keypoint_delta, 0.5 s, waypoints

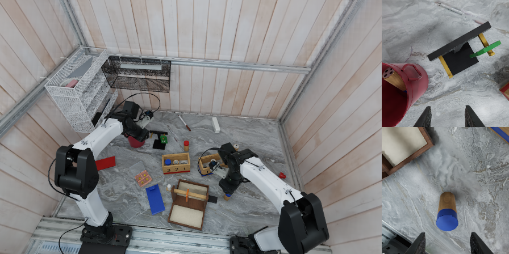R 180 774 302, 0 100 -1, 69 1 72, 47. L -225 734 553, 20 90 38, 82 5 -56, 37. Camera 880, 1 77 64, 100 -2 0

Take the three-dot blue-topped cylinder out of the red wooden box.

R504497496497500498502499506 L570522436502505412573509450
